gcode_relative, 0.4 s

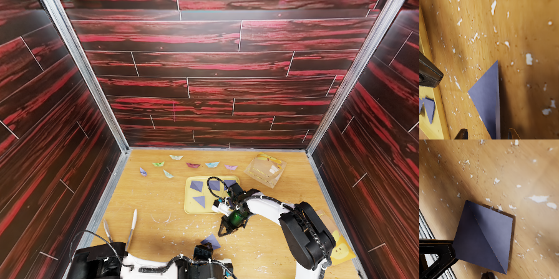R 209 -27 49, -38 59 -71, 45 -55 -70, 0. L 154 22 39, 69 -26 -67, -67 10 -73, 26. Camera -57 -1 888, 70 4 -71, 4 -100 -1

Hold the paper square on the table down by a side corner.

T1 G91 G1 X-3.0 Y1.8 Z-5.4
T2 G91 G1 X-0.2 Y0.3 Z-0.1 A0.0 B0.0 C0.0 S26.7
